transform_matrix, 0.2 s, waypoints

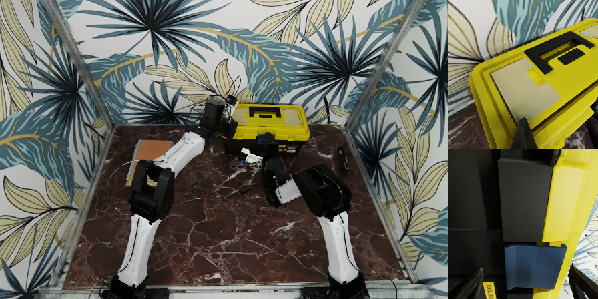R 536 -140 121, 100 -4 3, -3 3 100, 94. L 582 0 189, 72 -49 -50, -56 -83 0, 0. Camera -116 48 897, 62 -2 -78, -1 -100 1
right matrix: 0.041 -0.029 0.999 0.536 0.999 0.033 -0.040 -0.140 -0.032 0.999 0.030 0.121; gripper: 0.094
left matrix: 0.414 -0.563 0.715 0.582 -0.284 -0.827 -0.486 0.000 0.865 -0.002 -0.502 0.189; gripper: 0.000

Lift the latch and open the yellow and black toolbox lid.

right matrix: 0.042 -0.066 0.997 0.539 0.999 0.012 -0.041 -0.139 -0.009 0.998 0.066 0.139
left matrix: 0.476 -0.577 0.664 0.573 -0.326 -0.817 -0.476 0.003 0.817 0.010 -0.577 0.161
